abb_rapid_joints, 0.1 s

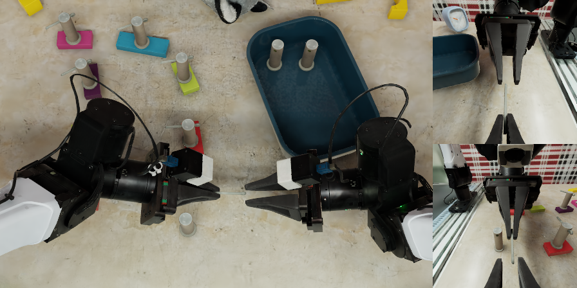R joints 23 89 20 41 -65 -27, 208 -51 109, -1 98 -19, 100 1 0, 15. L joints -32 87 33 11 51 36, 213 12 103, -3 -91 -42, -100 3 0, 3. Camera -2 0 853, 36 0 -93, 0 -100 0
T_ROB_R: MoveAbsJ [22.6,89.5,19.7,40.6,-65.3,-27.4], vmax, fine, tool0;
T_ROB_R: g_MoveTo 15.4;
T_ROB_L: MoveAbsJ [-32.4,87.2,33.3,11.5,51.1,35.8], vmax, fine, tool0;
T_ROB_L: g_MoveTo 3.5;

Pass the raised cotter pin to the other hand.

T_ROB_R: MoveAbsJ [24.5,90.9,19.8,43.4,-62.1,-25.4], vmax, fine, tool0;
T_ROB_R: g_MoveTo 16.1;
T_ROB_L: g_MoveTo 0.0;
